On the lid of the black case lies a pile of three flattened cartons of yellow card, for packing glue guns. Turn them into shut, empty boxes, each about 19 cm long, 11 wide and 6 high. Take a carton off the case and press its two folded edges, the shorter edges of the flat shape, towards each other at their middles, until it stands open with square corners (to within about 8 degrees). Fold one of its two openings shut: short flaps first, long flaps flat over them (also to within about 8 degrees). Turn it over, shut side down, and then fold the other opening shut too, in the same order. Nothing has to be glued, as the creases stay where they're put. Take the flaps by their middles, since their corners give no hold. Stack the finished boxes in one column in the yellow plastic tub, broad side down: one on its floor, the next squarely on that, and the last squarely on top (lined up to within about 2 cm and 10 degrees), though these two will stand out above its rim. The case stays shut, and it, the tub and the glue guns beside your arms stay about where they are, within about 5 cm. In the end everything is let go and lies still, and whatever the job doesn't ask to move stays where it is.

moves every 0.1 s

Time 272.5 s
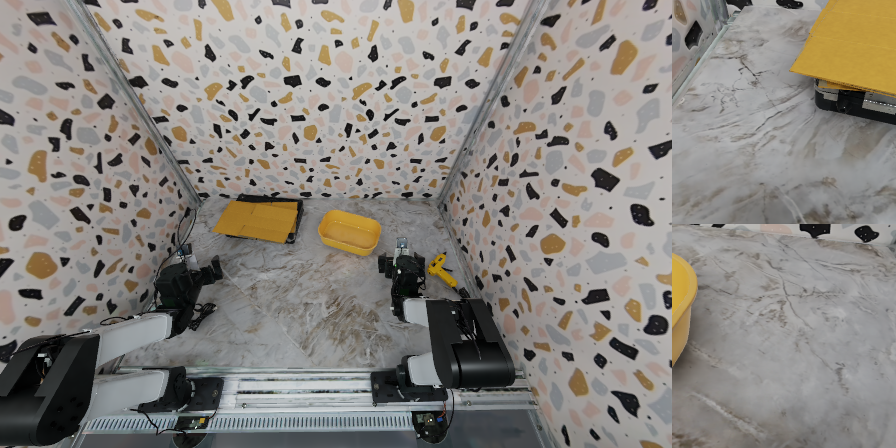C551 R559676360519537591597481487095 L390674351478537590597502523095

L505496504499506508500
L511493509497513516500
L518487516495522528492
L524481522495528537492
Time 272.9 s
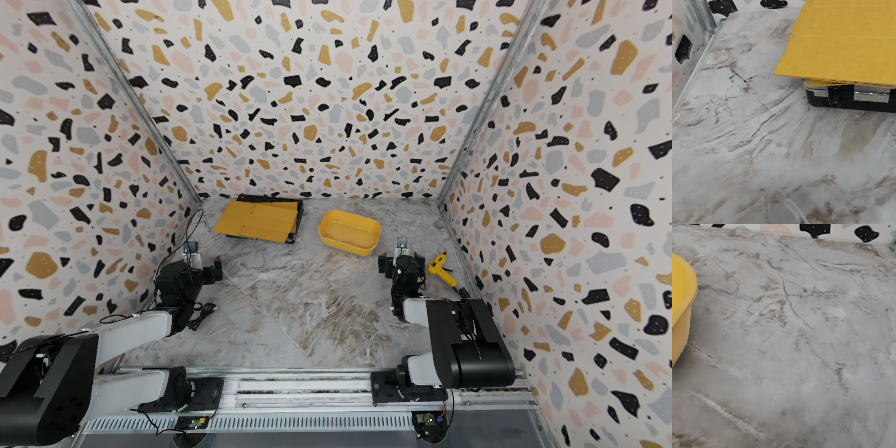C551 R559676360519537591597481487095 L393673353482538591598518511090

L528478525494533542491
L531483524493535545495
L532488523491537547493
L533493522491537548495
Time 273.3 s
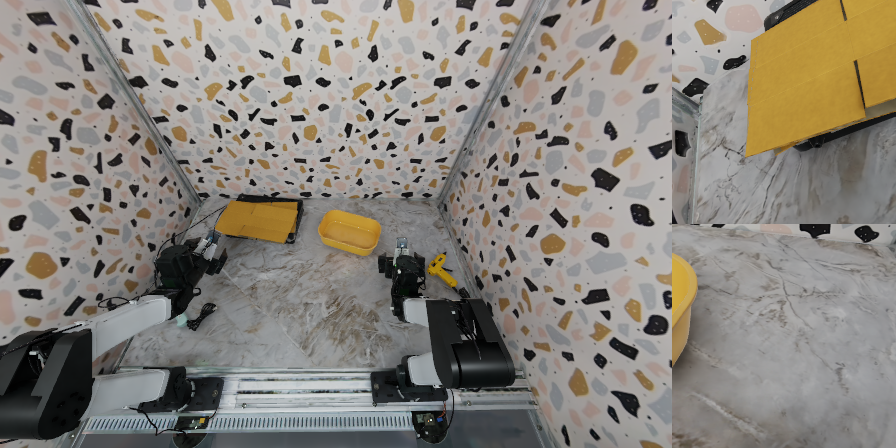C551 R559676360519537591597481487095 L400666362496539592580556480081

L534497522490538548493
L535500521490538548495
L534504521490537548492
L533506519491537547494
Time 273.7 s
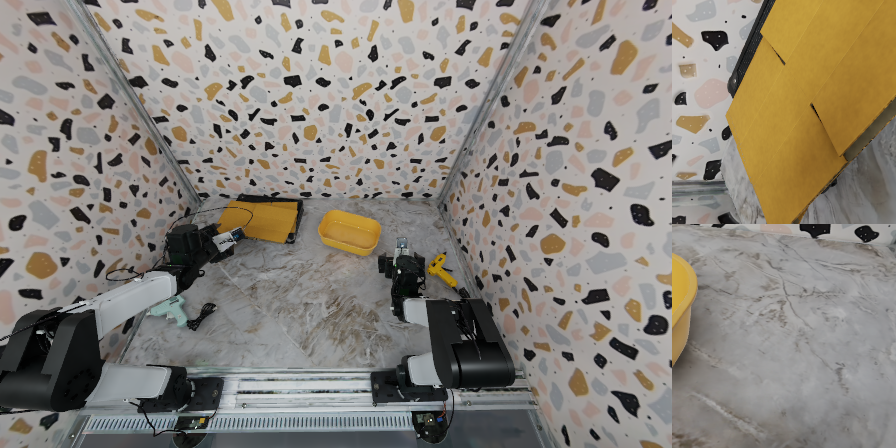C551 R559676360519537591597481487095 L409663371508549587536580452071

L528508515491533541494
L523508511492528535500
L514507505494519524500
L508506500496512514500
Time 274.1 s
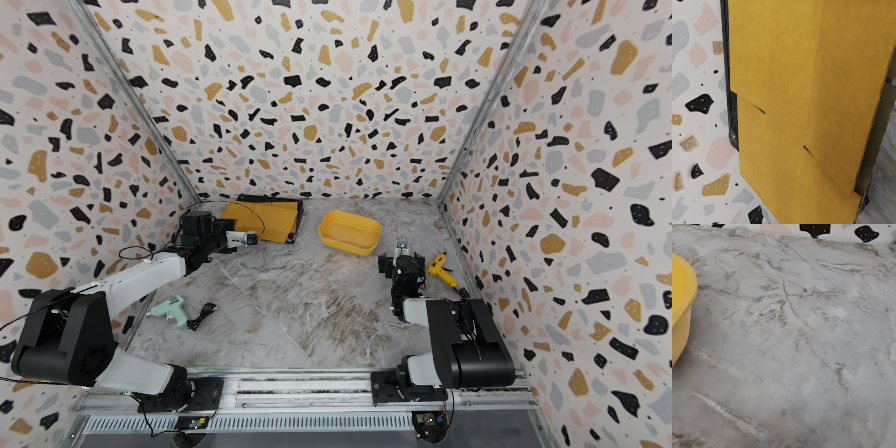C551 R559676360519537591597481487095 L416664375512558580497581442067

L503505498497506507500
L502502500498504503500
L502500502499503502500
L503498503
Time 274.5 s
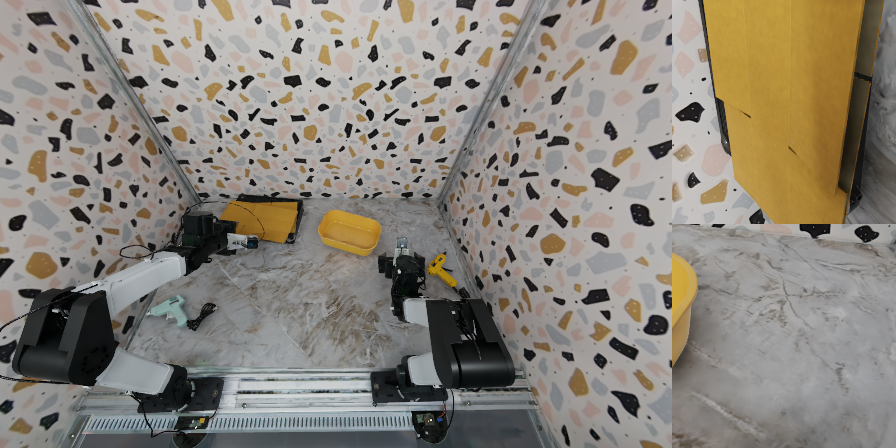C551 R559676360519537591597481487095 L416666374512561579490579440067

L503498503
L502498501
hold
hold
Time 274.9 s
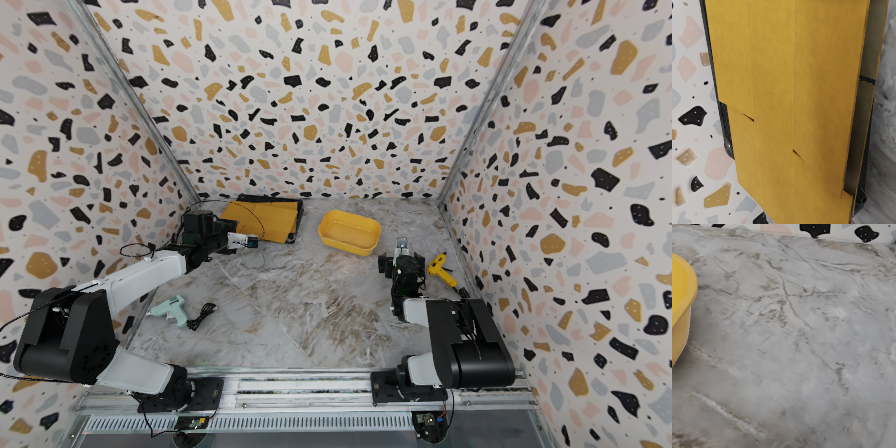C551 R559676360519537591597481487095 L416665375512561578489579440067

hold
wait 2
L499503498503499499500
L499506495505500498500
L498515491509500497500
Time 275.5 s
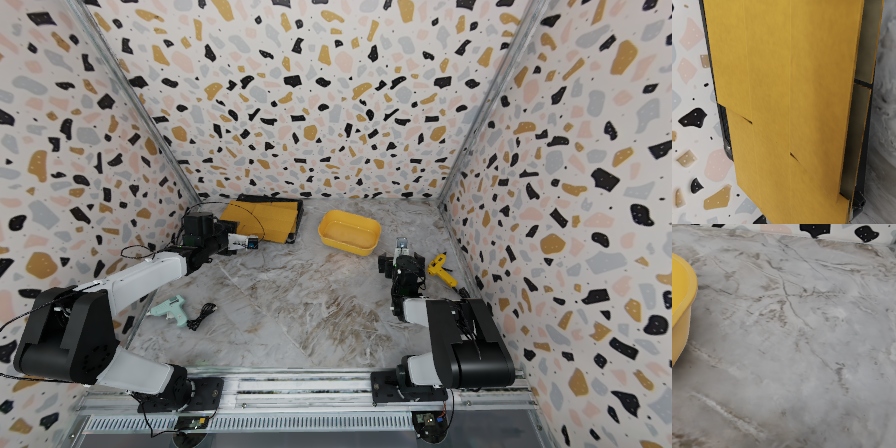C551 R559676360519537591597481487095 L416666374513560579490580441067

L497521487513500497500
L498519491518500496500
L499512499522500495500
L499502508523500495500
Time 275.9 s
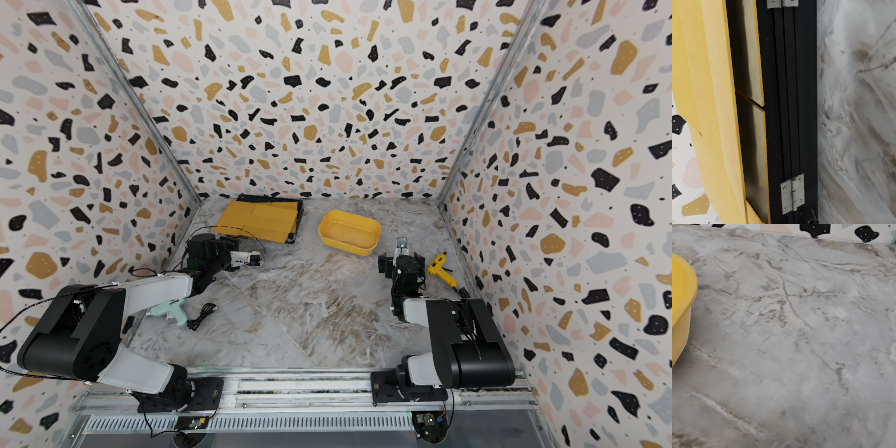C551 R559676360519537591597481487095 L417680368516553583490584447067

L498499511520500496500
L497491509516499497500
L497485507513499497500
L497486503509499498500
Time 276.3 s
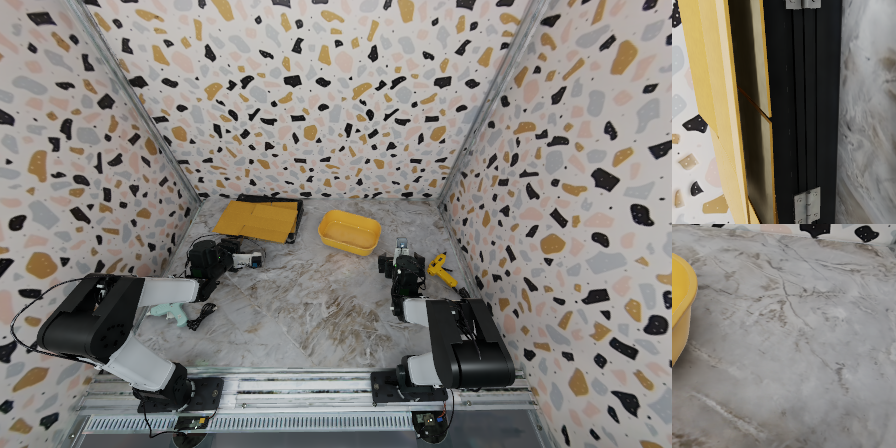C551 R559676360519537591597481487095 L417680371517543589492590458067

L496492500506499499500
L496498498503499499500
L496500497
L496501497
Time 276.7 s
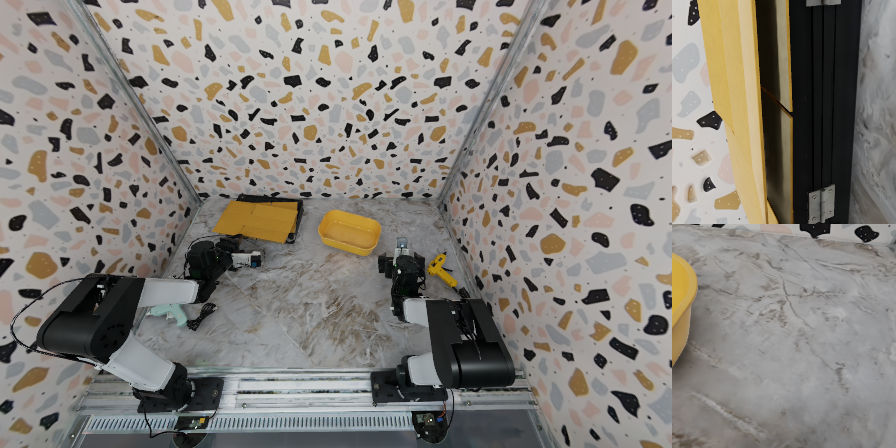C551 R559676360519537591597481487095 L417679371517540590493592461067

L498500499
hold
hold
hold
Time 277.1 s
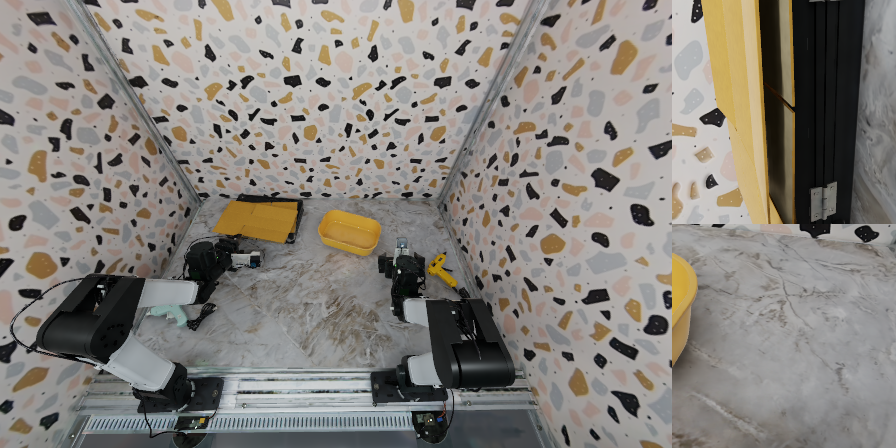C551 R559676360519537591597481487095 L416678371517539591493592462067

hold
hold
L501502504501499500500
L502502508502499499500
L503503515505499499500
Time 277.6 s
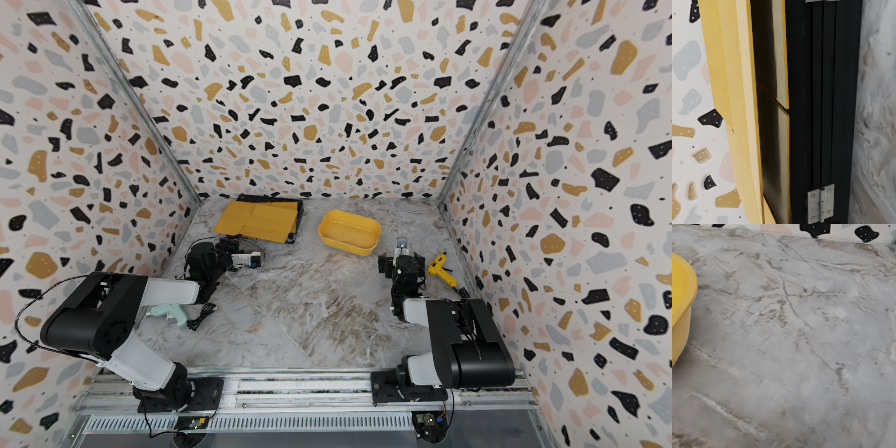C551 R559676360519537591597481487095 L416679372517539591493592462067

L504500521507499498500
L506495526509499498500
L506489528511500498500
L506487524511500498500
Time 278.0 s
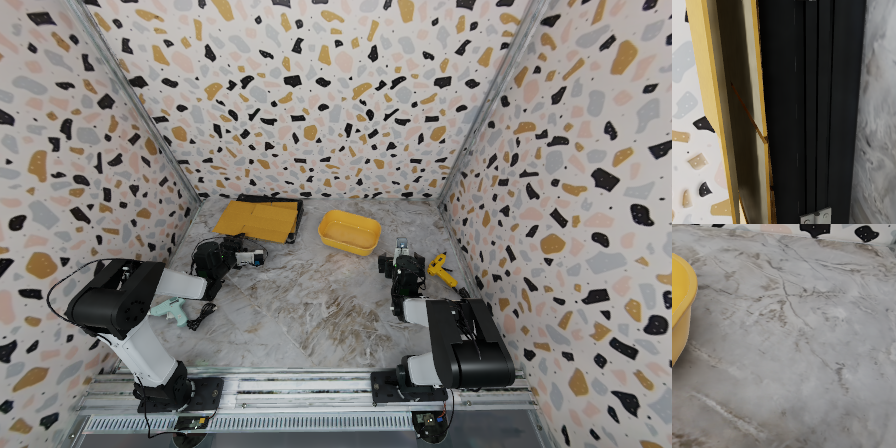C551 R559676360519537591597481487095 L417683377517535592494594465067

L505489520509500498500
L505490514507500499500
L505489510505500499500
L504490508504500499500
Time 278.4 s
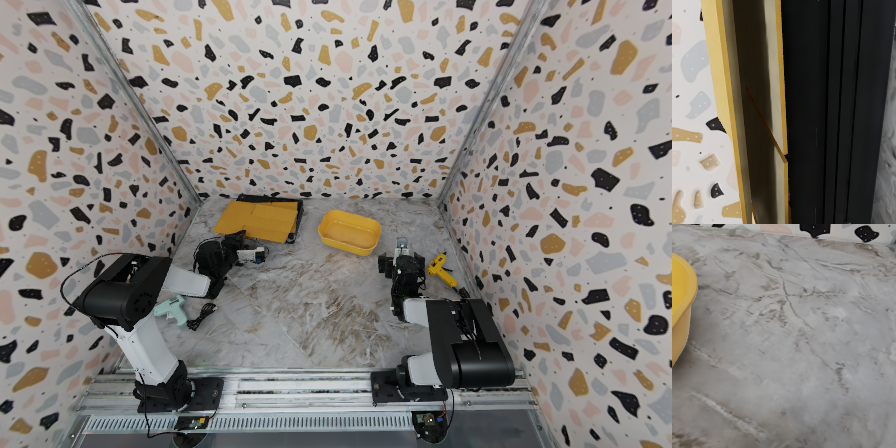C551 R559676360519537591597481487095 L417683380517531594495595470067

L503491507503500499500
L503492506503500499500
L504493506
L503495505
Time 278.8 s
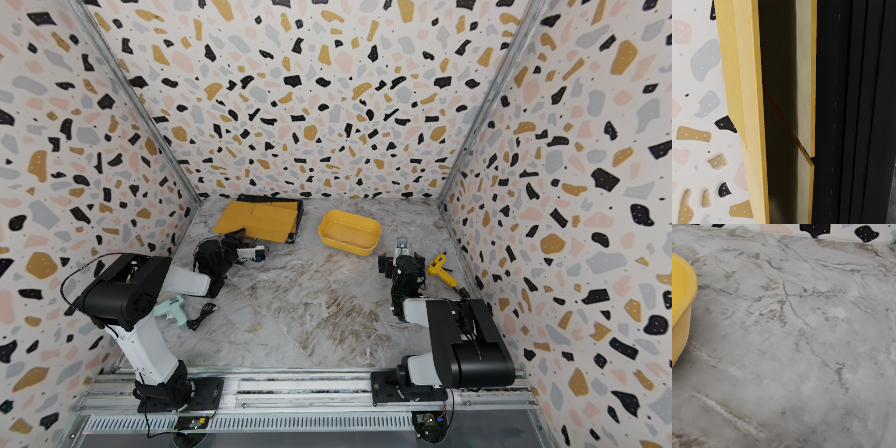C551 R559676360519537591597481487095 L417681381517529594496596472067

L501498503
hold
hold
hold
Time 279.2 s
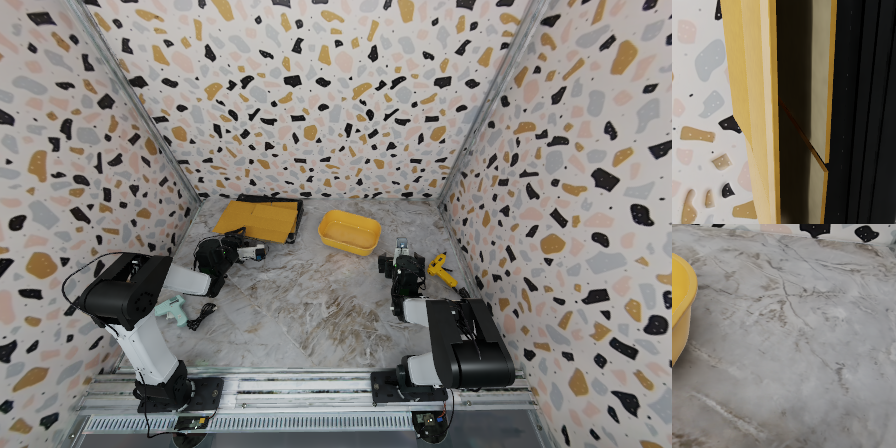C551 R559676360519537591597481487095 L417681382517528594496596472067

L501502500500500500463
L501503500500499500463
L500504500500499501460
L499503501500499501470
